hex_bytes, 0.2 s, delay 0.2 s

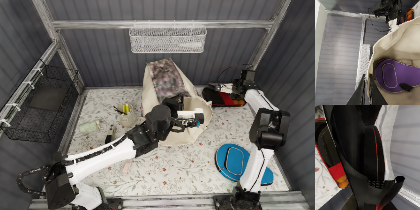R 437 703 732, 2 62 78, 0 -78 62, 23. L 90 481 444, 47 0 88, 11 99 -5, 7. Camera 865, 0 77 64, 100 0 0

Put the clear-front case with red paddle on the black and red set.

7F98078407E980F7F8FFF800800800800800800FFF
